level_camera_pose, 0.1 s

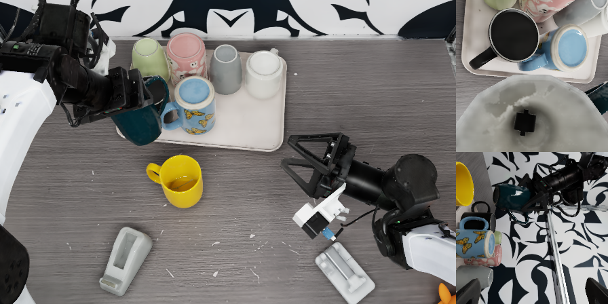R 107 632 312, -92 -4 39, 1 -100 -8, 93. L -177 657 424, 36 88 32, 92 -39 4, 83. Camera 860, 0 89 45, 100 0 0
R527658328408496539501400492093 L456664356536588532592461504083

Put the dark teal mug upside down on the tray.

R528657326407493536499402480094 L464655350544584531588453504066
